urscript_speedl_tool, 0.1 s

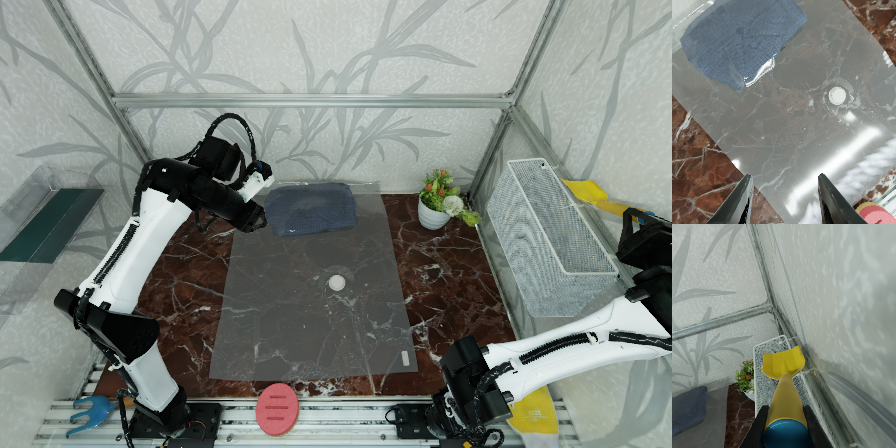R 479 392 331, 20 16 97, 95 22 -23, 24. L -191 574 486, 30 88 37, 79 -1 -61, 46. Camera 885, 0 77 63, 100 0 0

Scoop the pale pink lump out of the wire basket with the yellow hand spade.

speedl(in_tool([0.000, 0.000, 0.000, 0.00, 0.00, 0.00]), a=5) # right
rq_move(254) # right
speedl(in_tool([0.000, 0.000, 0.000, 0.00, 0.00, 0.00]), a=5) # left
rq_move(135) # left
